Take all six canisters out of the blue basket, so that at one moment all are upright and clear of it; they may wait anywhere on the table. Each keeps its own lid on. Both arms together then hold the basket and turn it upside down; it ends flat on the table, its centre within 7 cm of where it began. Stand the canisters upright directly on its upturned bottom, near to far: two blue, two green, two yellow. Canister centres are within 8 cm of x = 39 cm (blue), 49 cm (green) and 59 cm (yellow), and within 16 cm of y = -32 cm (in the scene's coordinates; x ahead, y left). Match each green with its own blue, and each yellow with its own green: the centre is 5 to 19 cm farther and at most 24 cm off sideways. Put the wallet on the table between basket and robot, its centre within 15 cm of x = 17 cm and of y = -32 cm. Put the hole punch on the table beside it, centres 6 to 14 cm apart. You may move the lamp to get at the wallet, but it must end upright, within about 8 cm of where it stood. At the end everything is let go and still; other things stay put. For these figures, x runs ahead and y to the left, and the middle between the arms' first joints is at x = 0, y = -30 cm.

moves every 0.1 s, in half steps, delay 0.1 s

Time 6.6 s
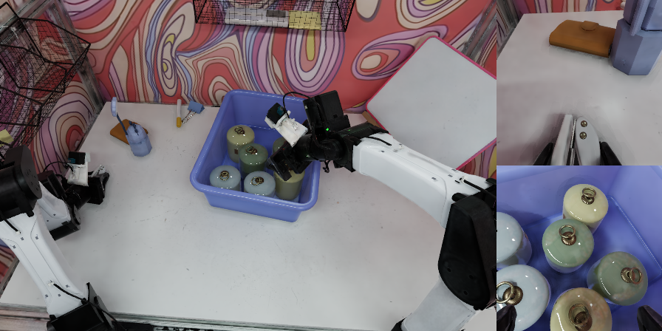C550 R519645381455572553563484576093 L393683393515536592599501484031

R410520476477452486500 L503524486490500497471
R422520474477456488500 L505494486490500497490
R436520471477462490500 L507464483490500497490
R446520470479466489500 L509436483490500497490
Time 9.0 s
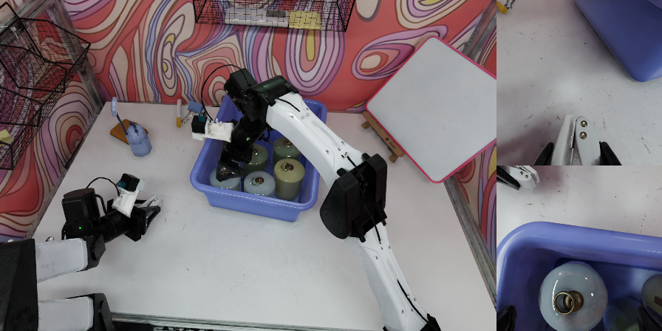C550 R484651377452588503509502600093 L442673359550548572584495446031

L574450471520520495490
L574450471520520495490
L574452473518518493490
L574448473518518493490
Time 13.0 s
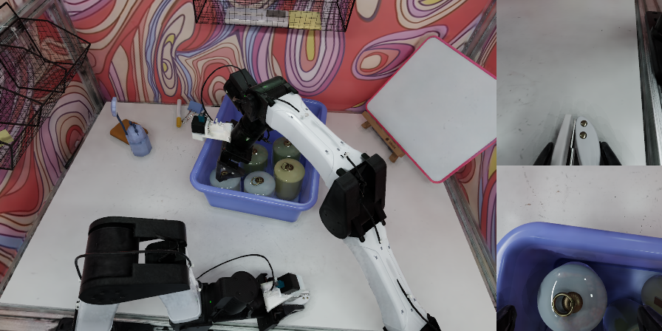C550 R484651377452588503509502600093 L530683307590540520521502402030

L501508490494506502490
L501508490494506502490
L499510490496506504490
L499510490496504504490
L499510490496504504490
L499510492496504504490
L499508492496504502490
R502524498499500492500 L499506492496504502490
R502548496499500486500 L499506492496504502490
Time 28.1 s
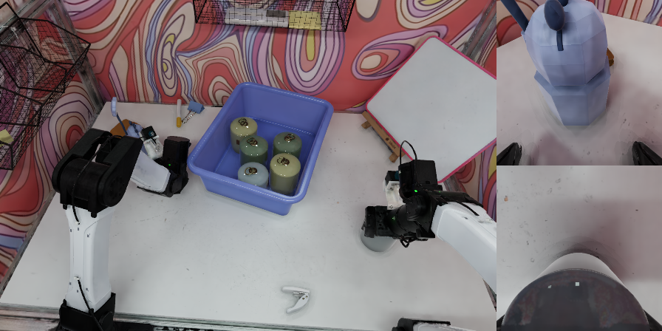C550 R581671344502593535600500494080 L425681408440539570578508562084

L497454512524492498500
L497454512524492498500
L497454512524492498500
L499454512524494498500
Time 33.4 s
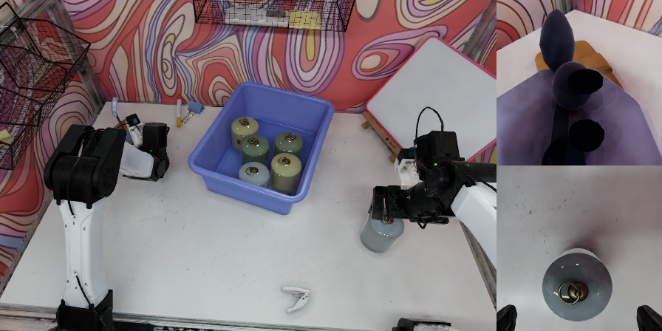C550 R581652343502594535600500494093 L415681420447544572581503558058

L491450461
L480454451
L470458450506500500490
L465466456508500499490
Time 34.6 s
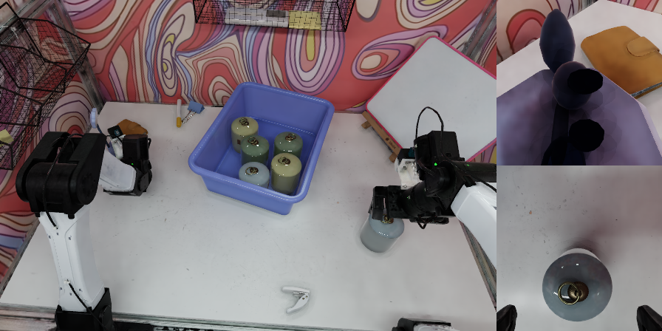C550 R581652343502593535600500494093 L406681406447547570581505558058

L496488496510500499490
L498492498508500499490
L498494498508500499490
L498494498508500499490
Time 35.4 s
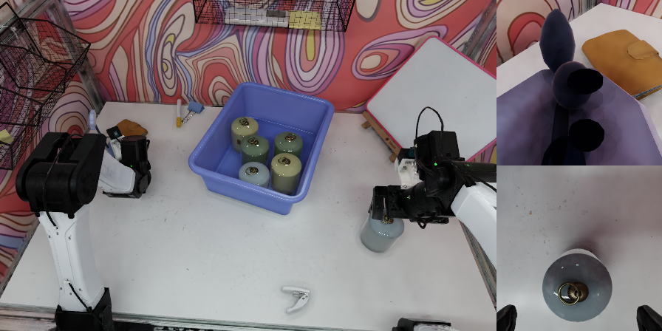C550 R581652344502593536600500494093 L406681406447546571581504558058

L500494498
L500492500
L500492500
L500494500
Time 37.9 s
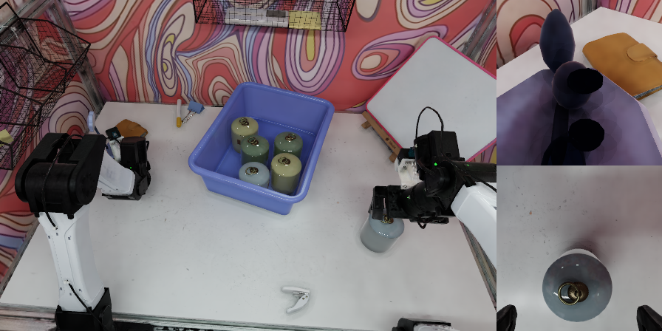C550 R581652344502593536600500494093 L406680406447544572581503558062

L500502500500500500518
hold
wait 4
L516500475
L533496452
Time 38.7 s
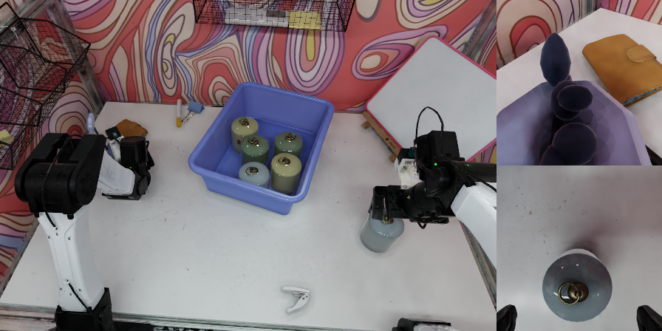C550 R581652344502593536600500494093 L405680406447544573581502558084

L550490440494494496500
L565478451495488490500
L562480473489476481510
L551492482478466476510
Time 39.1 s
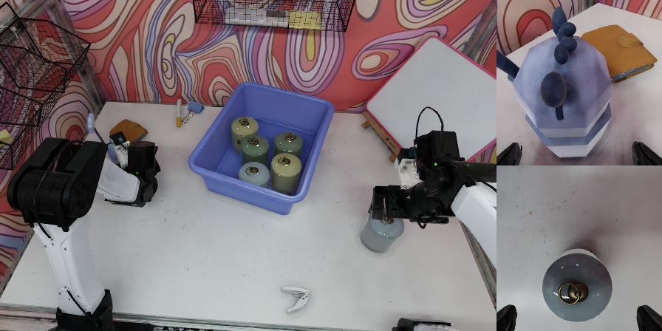C550 R581652344502593536600500494093 L413677399447546571581501559086

L542500493470458472505
L539506485464456471500
L541516479456458471500
L542532475450460474500
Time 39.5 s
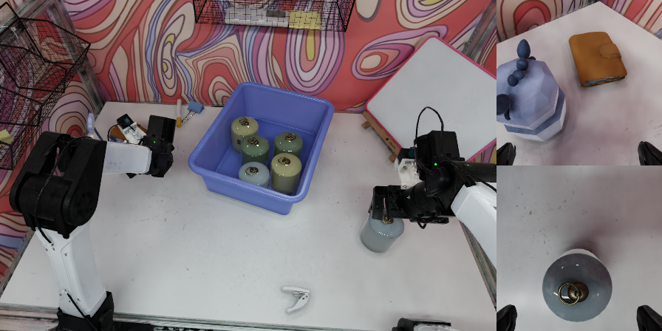C550 R581652344502593536600500494093 L421670404445555563571492570093

L537534487451474482500
L534526500455486487500
L525516514464502495500
L522506530472512500500
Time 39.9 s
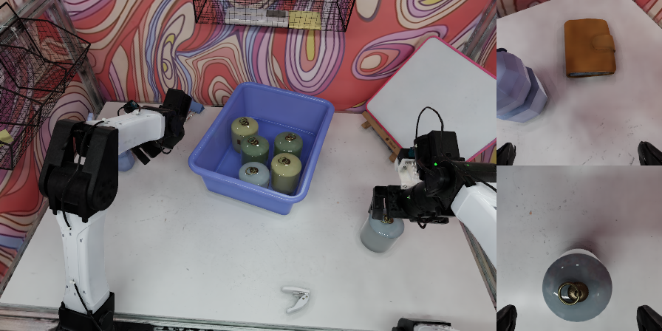C550 R581652344502593536600500494093 L428666410445569547560493580093

L509508541478516506500
L500508554483516509500
L474524552487504515500
L447536548491492519500
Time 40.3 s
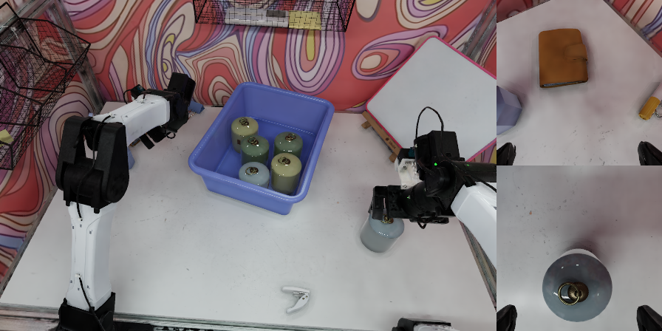C550 R581652344502593536600500494093 L431662420448570549564494577093

L430544535493484521500
L430542527496480522500
L440532524497480520500
L461520517499486516500
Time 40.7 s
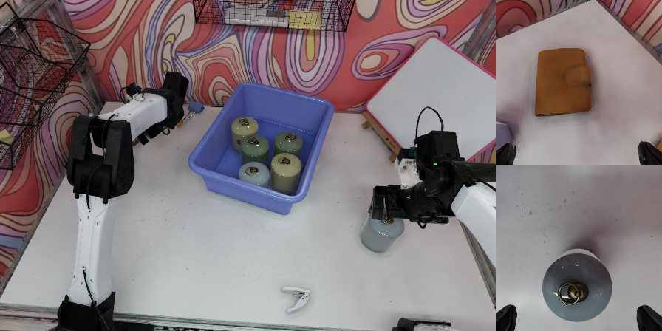C550 R581652344502593536600500494093 L422666427440566546559498581093

L467518512499488514500
L468520506497488512500
L467522508497488512500
L468528506497488510500
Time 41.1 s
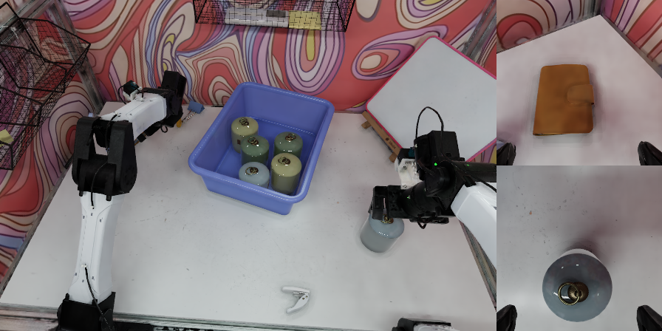C550 R581652344502593536600500494093 L418666430435561545555498583093

L470528502495488510500
L474526504497488510500
L474524506497490508500
L474528502495490508500
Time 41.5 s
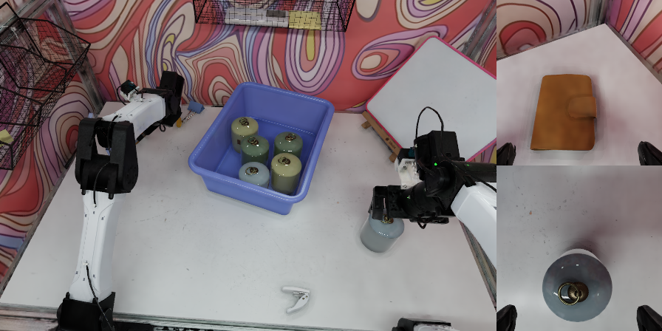C550 R581652344502593536600500494093 L415667432432559543552498585093

L478526500495492508500
L484526495492492507500
L488526495492494507500
L492524495492494505500
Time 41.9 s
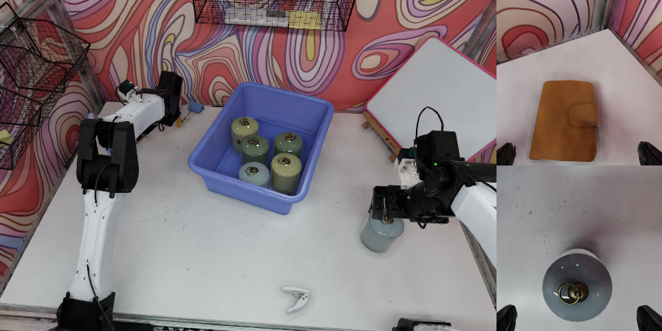C550 R581652344502593536600500494093 L413667433430557542550498586093

L491526493492496505500
L491526491492496505500
L491526491490496505500
L493520490492498503500
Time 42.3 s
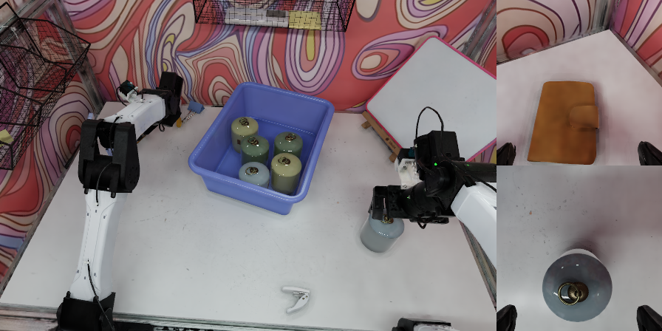C550 R581652344502593536600500494093 L413668433429557541549499587093

L496512494
hold
L500496500
L500496500
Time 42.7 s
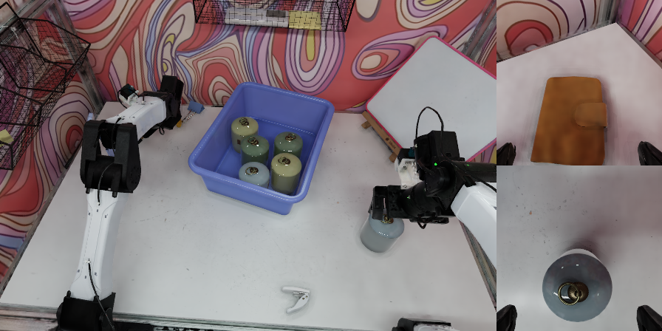C550 R581652344502593536600500494093 L412671432428557539549502587093

L500494500
L500496500
L500496500
L500496500
L500496500
L500496500
L500496500
L500496500
L502496500
L502494500
L502494502
L502494502
L502492502
L502492502
L483502509
L465512517502498500500
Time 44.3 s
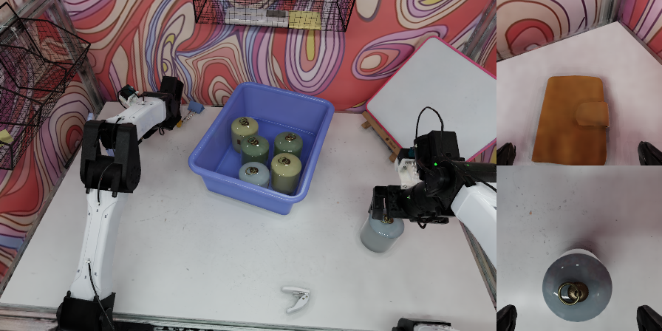C550 R581652344502593536600500494093 L412671432428557539549503587093

L451524522
L448536524
L468538522
L487556519
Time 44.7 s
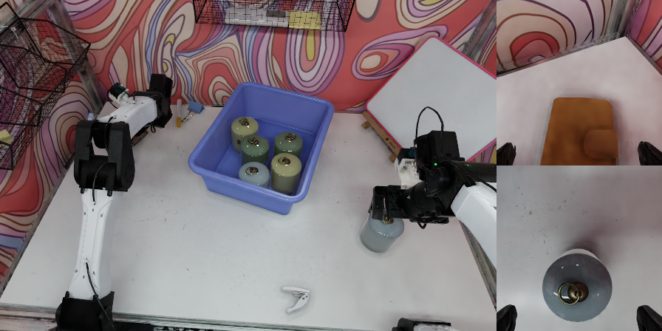C550 R581652344502593536600500494093 L404670434426556538546500589093

L501568518494506498500
L503572516494504496500
L503568512494504496500
L503562508494504496500
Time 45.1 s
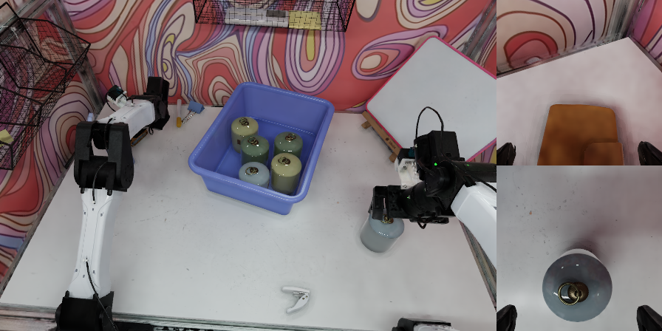C550 R581652344502593536600500494093 L402674435426555538546500589093

L503554508496504496500
L502556506496504496500
L502564502494504496500
L504570500490504499500
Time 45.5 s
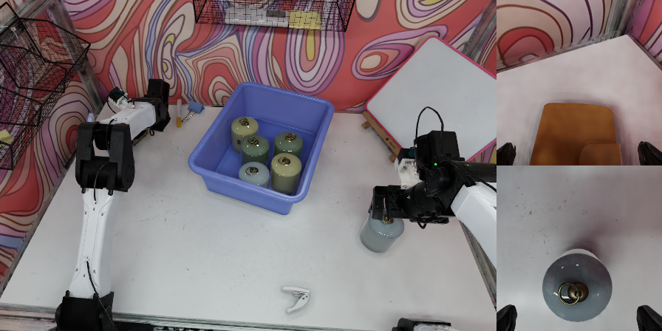C550 R581652344502593536600500494093 L402676436426555539546498589093

L504572500490502499500
L502566500490502499500
L502560498492502499500
L502548500494502498500
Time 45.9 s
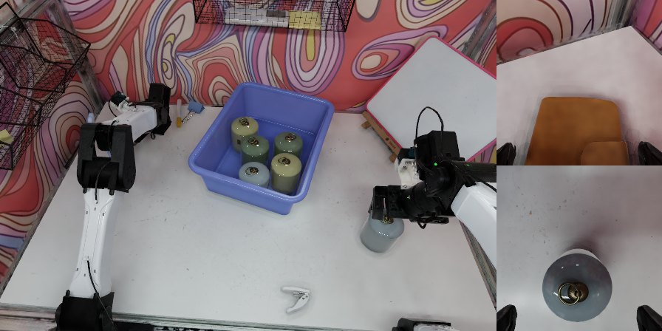C550 R581652344502593536600500494093 L402679436426555539546500589093

L504544500494502496500
L504544498492502497500
L502544498492502499500
L502540498492502499500
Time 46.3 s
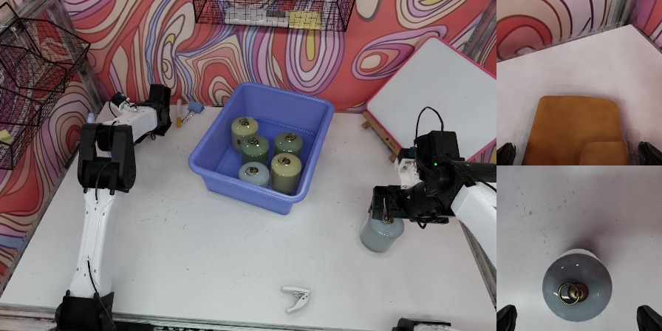C550 R581652344502593536600500494093 L402681436426555539546500589093

L502528500494502498500
L502516500
L502516500
L502516498
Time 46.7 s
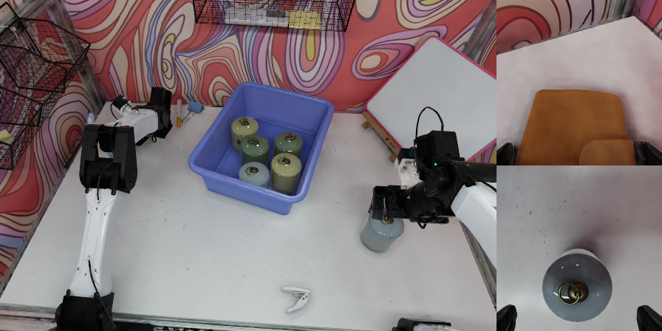C550 R581652344502593536600500494093 L402683436426556538546500589093

L502514496
L502514494
L502514494
L502514496
L502514496
L502512496
L502512496
L502512496
L502512496
L502512496
L502512496496502498462
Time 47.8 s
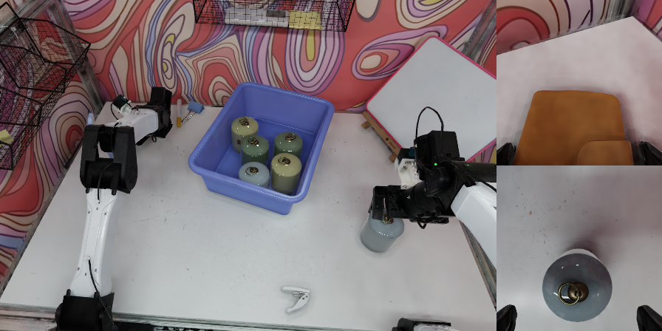C550 R581652344502593536600500494093 L402683437426556539546500589093

L502512496498502498462
L502512494496502498480
L502512494496500498482
L501512492496500498482
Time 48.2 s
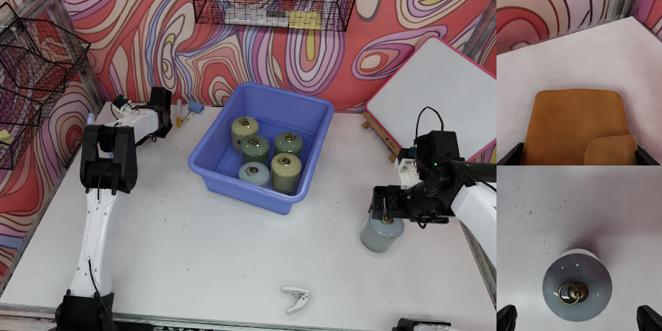C550 R581652344502593536600500494093 L402683437426555539547500588074

L502512494496500498482
L502512494
L502512494
L502512494
L502512494
L502464494
L502418494
L502374494
L502336498
L498350502510498503490
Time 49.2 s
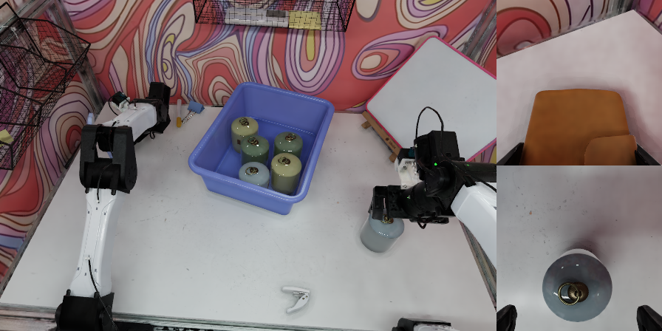C550 R581652344502593536600500494093 L403681436429560536548505588074

L494336500517496515490
L491334493518496525490
L492340497520496523490
L492342505528494520490
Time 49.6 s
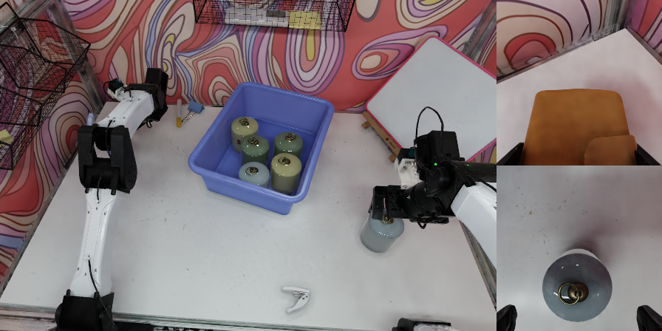C550 R581652344502593536600500494093 L403670436428561535549509586074

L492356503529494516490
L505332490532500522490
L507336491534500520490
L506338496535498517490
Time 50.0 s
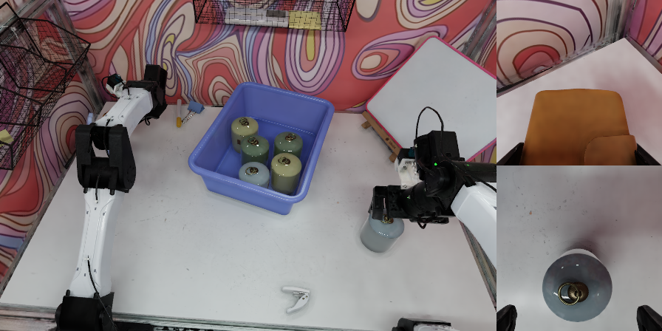C550 R581652344502593536600500494093 L402666434427559535551513585074

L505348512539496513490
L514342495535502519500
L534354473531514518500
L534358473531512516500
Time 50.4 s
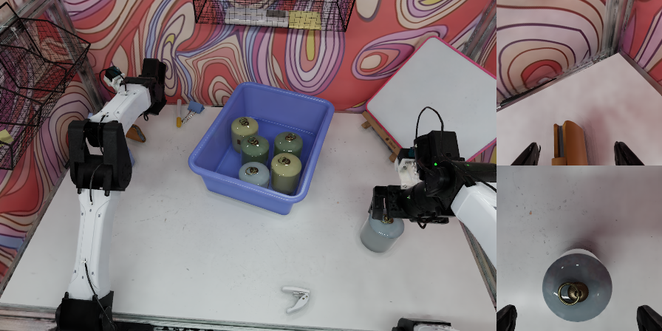C550 R581652344502593536600500494093 L403659433426554539553512584056

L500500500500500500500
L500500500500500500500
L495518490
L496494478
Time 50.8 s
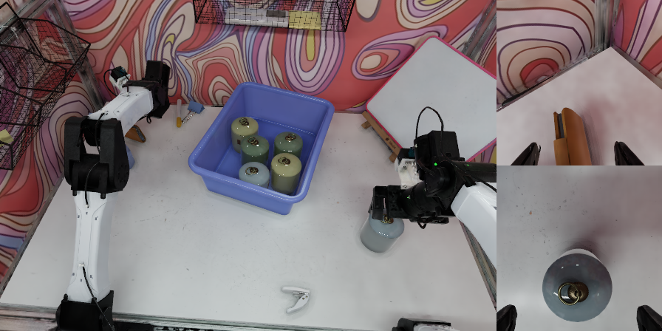C550 R581652344502593536600500494093 L406661431428556541558516580056

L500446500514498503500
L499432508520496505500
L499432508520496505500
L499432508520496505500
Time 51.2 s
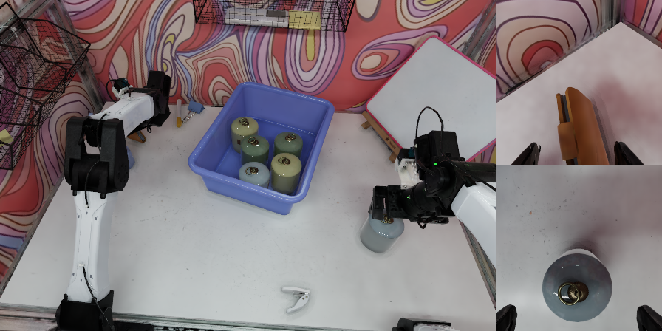C550 R581652344502593536600500494093 L406666428428558538558521579056

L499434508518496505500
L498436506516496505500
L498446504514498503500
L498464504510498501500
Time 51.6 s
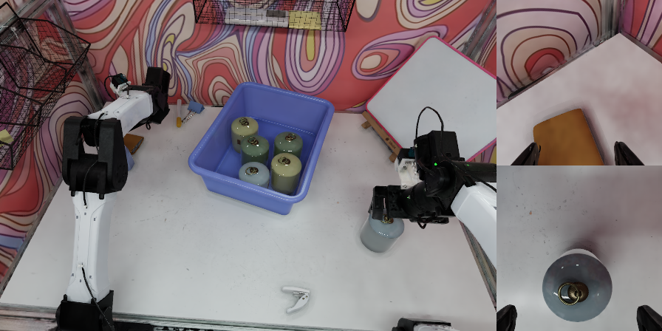C550 R581652344502593536600500494093 L406662429427557539558519580056

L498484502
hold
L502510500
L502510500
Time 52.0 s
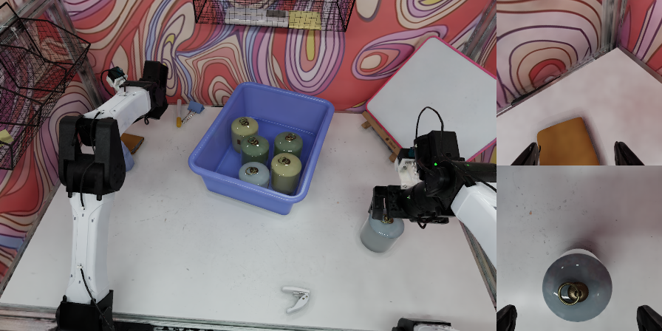C550 R581652344502593536600500494093 L406656429427554542557515581056

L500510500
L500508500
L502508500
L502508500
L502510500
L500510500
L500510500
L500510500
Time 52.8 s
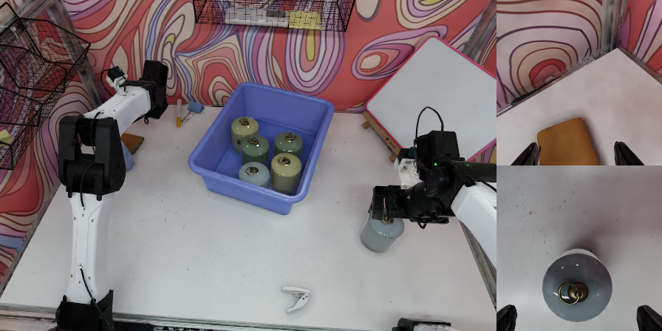C550 R581652344502593536600500494093 L406656429427554542557514581056

L502510500
L502510500
L499536492504488500469
L499560482510476497469
L496582474514466497484
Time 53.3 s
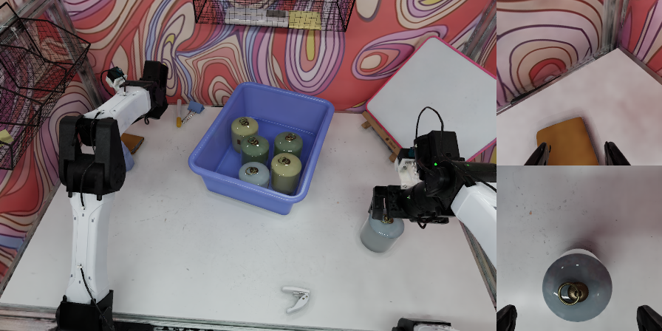C550 R581652344502593536600500494093 L405657429426554541555513583033

L498594466516460499500
L498584466514464499500
L498570470514470501500
L496552478510480503500
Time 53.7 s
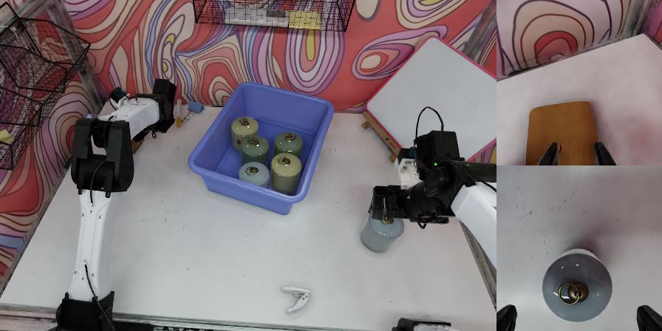C550 R581652344502593536600500494093 L405671426422554531540506591025

L497542486508486503500
L497546488502492504500
L499556488498496504500
L499546488496498506500
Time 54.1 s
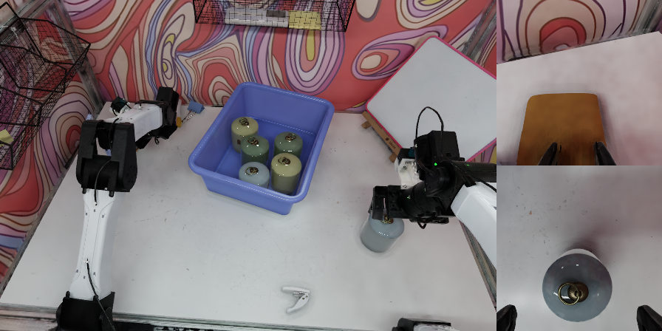C550 R581652344502593536600500494093 L405676425420553529534500594025

L499534488496498506500
L499530488494498502500
L501530488494500502500
L501530486492500503500
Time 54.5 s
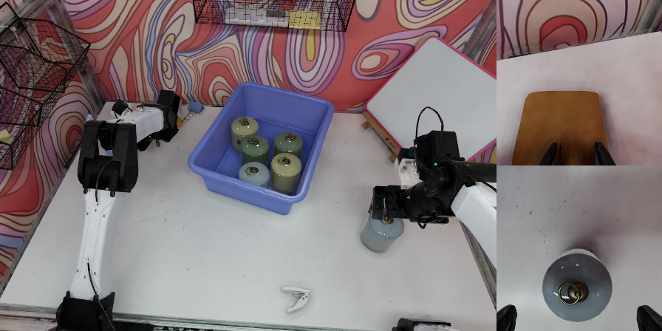C550 R581652344502593536600500494093 L405677425419551529533499594025

L501532486492500503500
L504530500492504501500
L509528513492508499500
L512528525492512497500
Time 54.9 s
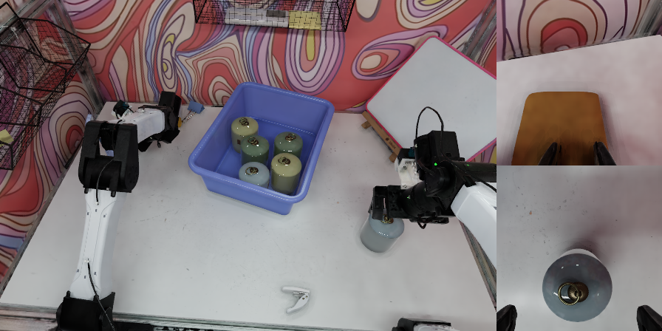C550 R581652344502593536600500494093 L405678425418549529533499595025

L515528537492514495500
L519526545493516490500
L522526549495518488500
L524526548495520488500
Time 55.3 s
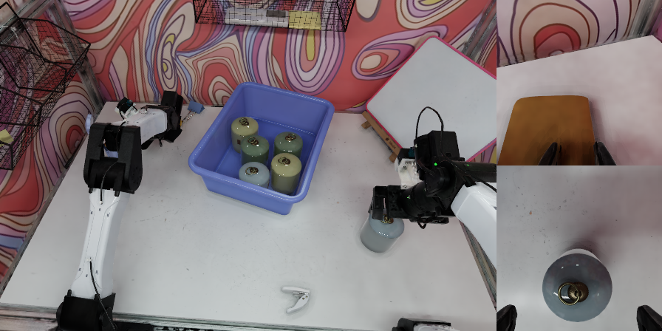C550 R581652344502593536600500494093 L405678428416545530535503594025

L526524550497520486500
L523524544499518486500
L522522532499516486500
L520522521497512486500
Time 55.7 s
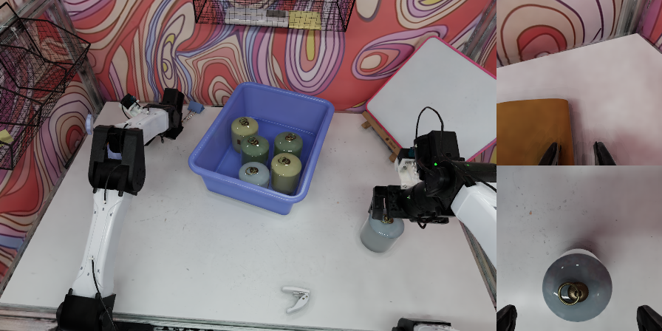C550 R581652344502593536600500494093 L406678433417545533539504592025

L517522519499512486500
L519490515499510486500
L521458513499510486500
L534446504499508486540
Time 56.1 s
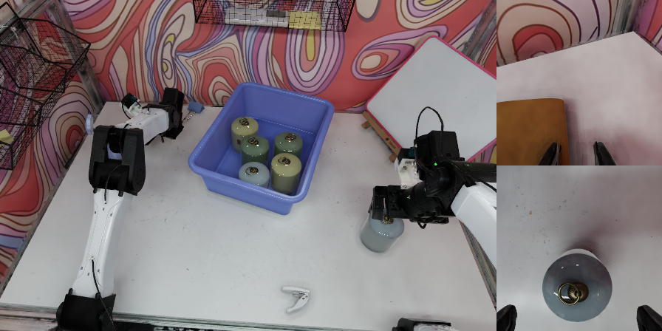C550 R581652344502593536600500494093 L407678434419547534541504591025

L546436495499506490540
L553428484502504496540
L555422478504502498530
L535424483508500499520
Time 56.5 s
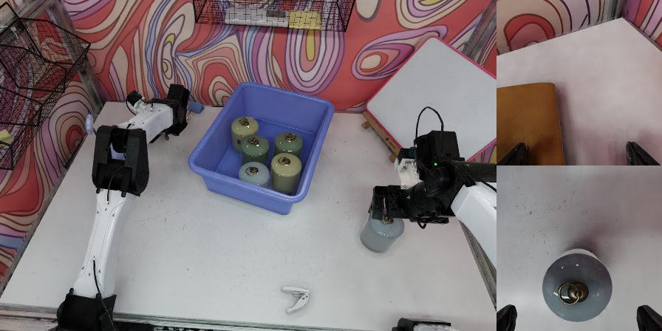C550 R581652344502593536600500494093 L413678433423553535545507589081

L513420491512498499505
L498418498514496499500
L494418500514496501500
L492422501514496501500
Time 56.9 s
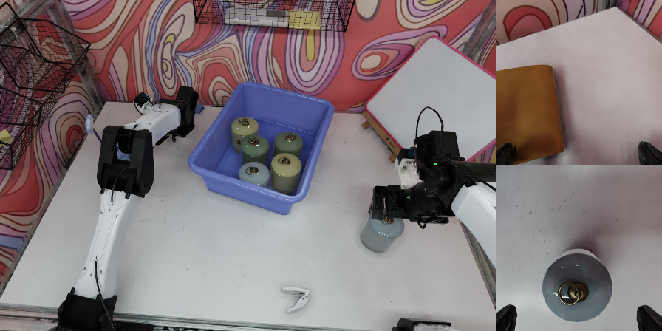C550 R581652344502593536600500494093 L418678432423554536546508588093

L494422502514496501500
L494426504514496501500
L494440504512496501500
L494462502508498501500
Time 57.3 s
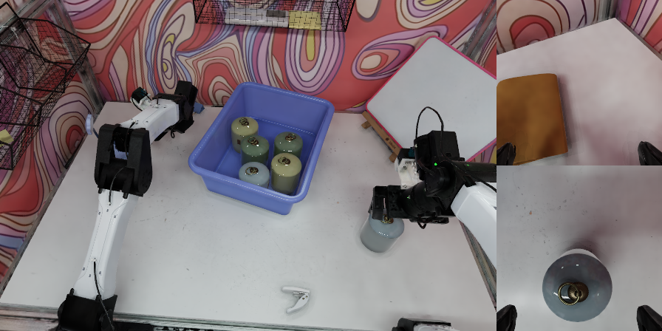C550 R581652344502593536600500494093 L418671432424553537546504589093

L494486498
L494504498
L494514496
L496514498
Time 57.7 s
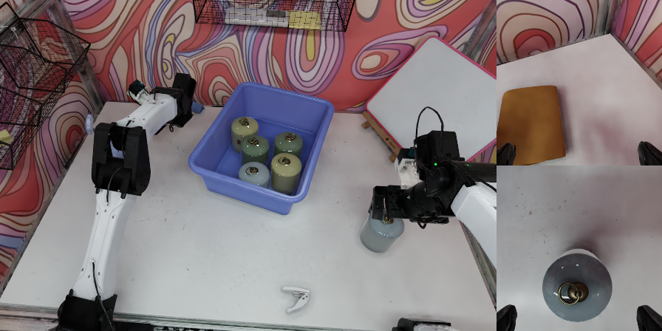C550 R581652344502593536600500494093 L418666432423551538545501589093

L496514498
L496512500
L498512500
L500510500
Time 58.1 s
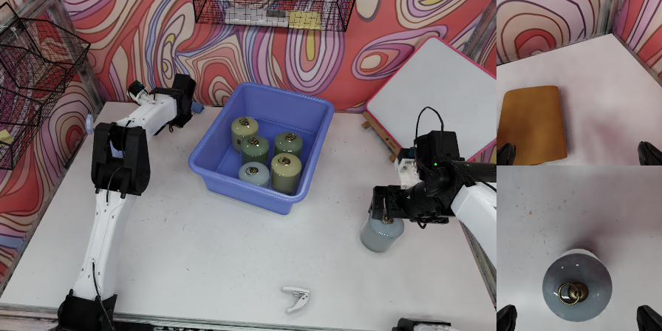C550 R581652344502593536600500494093 L417667432423551538545501589093

L500510500
L500508500
L502508500
L502506500
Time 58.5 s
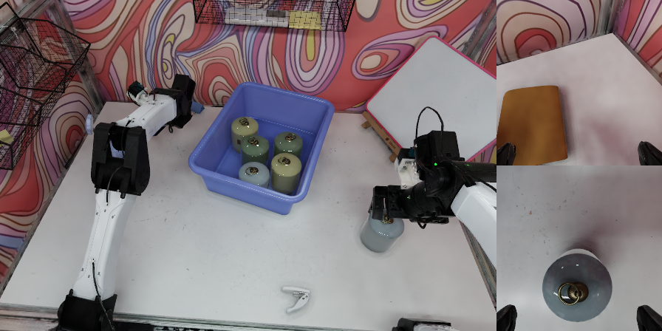C550 R581652344502593536600500494093 L417667432423551538545501589093

L500506500
L502506500
L502506500
L500506500
L506520473496490494460
L510532447493478488460
L515546429493472484470
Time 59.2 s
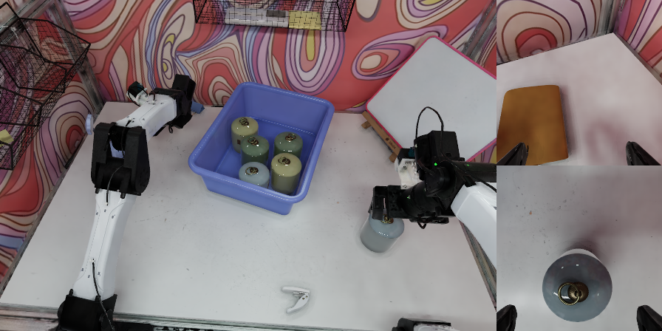C550 R581652344502593536600500494093 L417668431423552536543502590064

L517552425493470482490
L517558437495478484495
L516566451495486488500
L515572463495492490500
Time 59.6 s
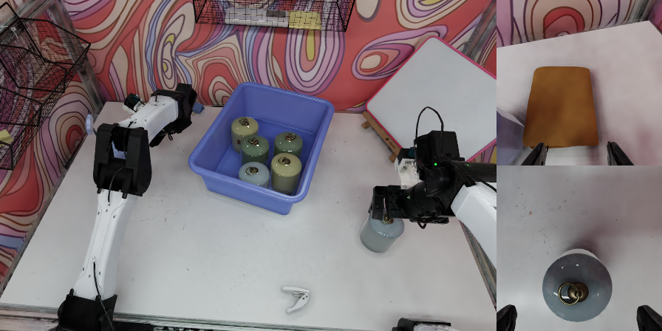C550 R581652344502593536600500494093 L416674422421556524531502595044

L512564477499496492500
L516536493505498492500
L516520499505500492500
L516504503505500492500
